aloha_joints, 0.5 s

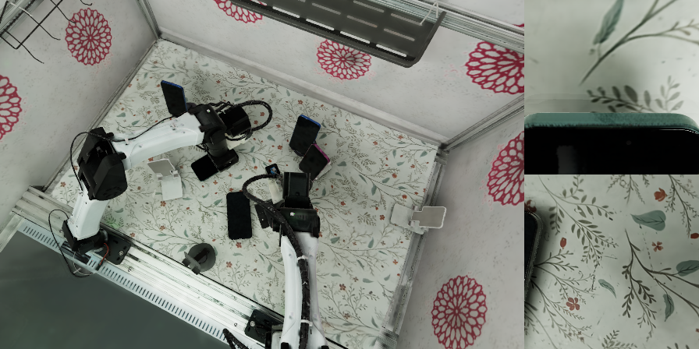R joints 21 91 65 -46 -10 -22, 316 -150 114, 25 26 -93, 71 -70 0, 92. L joints -30 134 111 -68 -3 0, 390 85 40, 1 5 -100, -51 -86 -4, 71. Camera 161 -170 853, 27 13 -95, 43 -90 0
[-0.526, 2.345, 1.938, -1.186, -0.045, -0.004, 0.76, 0.367, 1.592, 1.137, -0.808, -0.167, -0.384, 0.99]

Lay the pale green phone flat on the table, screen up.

[-0.529, 2.386, 1.908, -1.127, -0.005, -0.011, 0.60, 0.367, 1.592, 1.137, -0.808, -0.167, -0.384, 1.00]
